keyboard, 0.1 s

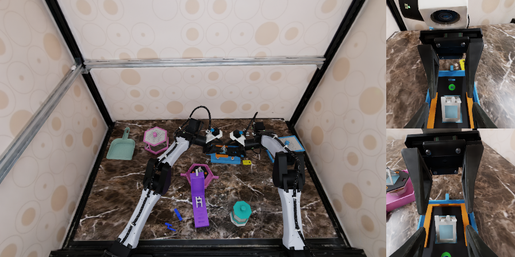R 177 838 620, -92 38 8, 9 1 100, 51. L 138 826 624, 93 35 -6, -8 3 -100, 52. Camera 907, -1 74 67, 100 1 0

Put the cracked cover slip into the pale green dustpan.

R> d9 r7 s2 k1 L> a6 r5 i1
